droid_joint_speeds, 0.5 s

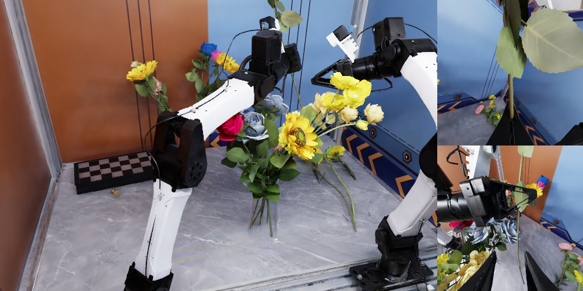R joints -5 74 98 -61 -53 -23, 297 -199 434, 57 75 -34, 77 -63 -11, 45. L joints -53 114 123 -4 -13 -22, 388 -148 482, 77 -63 9, -61 -69 38, 1. Camera -512 271 721, 85 -21 -48, -24 -97 0

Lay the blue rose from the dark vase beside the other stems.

[0.00, 0.00, 0.00, 0.00, 0.00, 0.00, 0.51, -0.03, -0.01, -0.01, -0.07, 0.01, -0.03, 1.00]
